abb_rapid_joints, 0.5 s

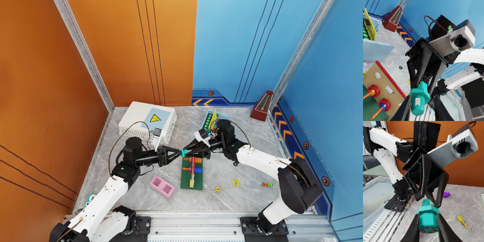R joints 33 93 58 20 -73 -13, 234 40 265, -28 96 -8, 96 28 -3, 26. L joints -20 56 35 7 54 -35, 225 81 274, 27 -95 -13, -65 -28 71, 33. Camera -127 61 900, 64 0 -77, 0 -100 0
T_ROB_R: MoveAbsJ [32.7,92.8,57.6,19.6,-72.8,-12.5], vmax, fine, tool0;
T_ROB_R: g_MoveTo 26.1;
T_ROB_L: MoveAbsJ [-19.9,55.7,35.4,6.8,54.1,-35.3], vmax, fine, tool0;
T_ROB_L: g_MoveTo 33.1;

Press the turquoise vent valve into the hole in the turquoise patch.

T_ROB_R: MoveAbsJ [32.7,92.7,57.4,21.2,-72.9,-11.9], vmax, fine, tool0;
T_ROB_R: g_MoveTo 0.0;
T_ROB_L: MoveAbsJ [-17.7,54.3,35.0,4.3,56.4,-34.3], vmax, fine, tool0;
T_ROB_L: g_MoveTo 34.8;
